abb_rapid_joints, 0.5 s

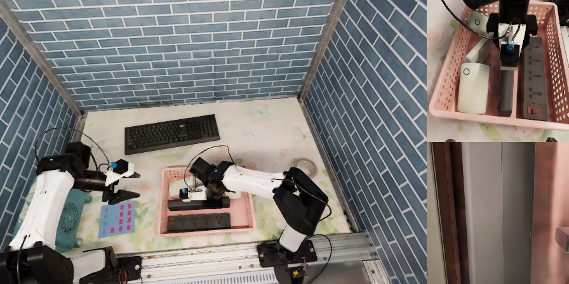R joints 49 96 61 -44 -9 -38, 193 -43 45, -1 23 -97, 100 -3 -2, 29. L joints 4 74 66 -83 56 90, 204 181 225, 5 -82 -57, -100 -7 1, 64. Camera -119 -46 904, 57 -4 -82, -9 -100 -1
T_ROB_R: MoveAbsJ [48.9,96.2,60.7,-43.8,-8.7,-38.1], vmax, fine, tool0;
T_ROB_R: g_MoveTo 28.5;
T_ROB_L: MoveAbsJ [4.2,73.5,65.8,-82.5,55.6,90.0], vmax, fine, tool0;
T_ROB_L: g_MoveTo 63.8;

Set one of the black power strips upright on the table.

T_ROB_R: MoveAbsJ [48.8,92.2,76.4,-62.3,-9.1,-38.6], vmax, fine, tool0;
T_ROB_R: g_MoveTo 0.0;
T_ROB_L: g_MoveTo 65.1;
